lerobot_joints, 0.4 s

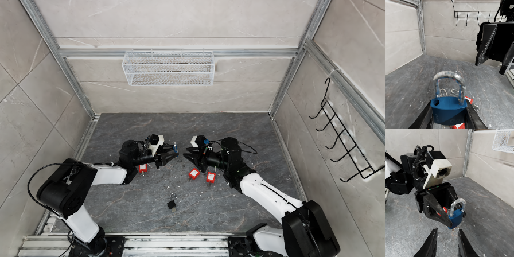R joints 26 72 38 20 -40 -10, 291 -45 247, 39 90 -19, 92 -39 0, 23. L joints -24 100 39 58 50 -2, 331 15 199, 27 -96 -4, -96 -27 6, 38. Camera -120 -65 880, 65 0 -76, 0 -100 0
{"right_j1.pos": 25.9, "right_j2.pos": 72.1, "right_j3.pos": 38.3, "right_j4.pos": 19.8, "right_j5.pos": -39.8, "right_j6.pos": -9.7, "right_grip.pos": 24, "left_j1.pos": -24.0, "left_j2.pos": 99.7, "left_j3.pos": 39.3, "left_j4.pos": 58.3, "left_j5.pos": 50.4, "left_j6.pos": -1.8, "left_grip.pos": 39}

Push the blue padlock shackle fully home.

{"right_j1.pos": 37.3, "right_j2.pos": 66.4, "right_j3.pos": 45.7, "right_j4.pos": 2.2, "right_j5.pos": -10.7, "right_j6.pos": -6.5, "right_grip.pos": 24, "left_j1.pos": -30.3, "left_j2.pos": 94.1, "left_j3.pos": 34.7, "left_j4.pos": 60.6, "left_j5.pos": 27.0, "left_j6.pos": -1.1, "left_grip.pos": 0}
